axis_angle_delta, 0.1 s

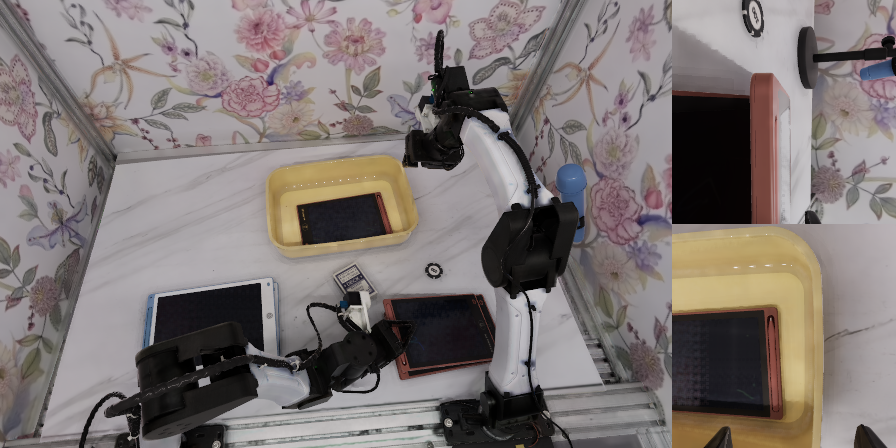R 491 -227 185, 35 21 -91, 2 -98 -22, 53. L 167 -160 74, 48 -82 -31, 3 -34 94, 16. Camera -84 -14 847, 55 -3 -84, -8 -100 -2

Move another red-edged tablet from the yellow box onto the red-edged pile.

right gripper: 6.0
left position: 0.0 0.0 -0.4; rotation: 1.00 0.01 0.00 3.1; gripper: 5.9
